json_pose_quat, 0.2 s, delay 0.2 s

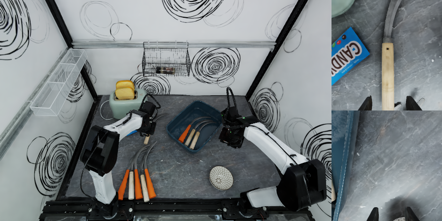R 276 -262 148, 24 -13 -96, -50 -87 -1, 31. L 394 157 85, 37 -4 -93, -23 -97 -5, 38. Camera -132 68 872, 65 -2 -76, -1 -100 1
{"right": {"position": [0.276, -0.262, 0.148], "rotation": [0.033, 0.957, -0.255, 0.136], "gripper": 0.031}, "left": {"position": [0.394, 0.157, 0.085], "rotation": [0.001, -0.975, 0.116, -0.192], "gripper": 0.038}}

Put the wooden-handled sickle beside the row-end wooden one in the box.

{"left": {"position": [0.401, 0.170, 0.033], "rotation": [-0.019, -0.970, 0.107, -0.218], "gripper": 0.040}}
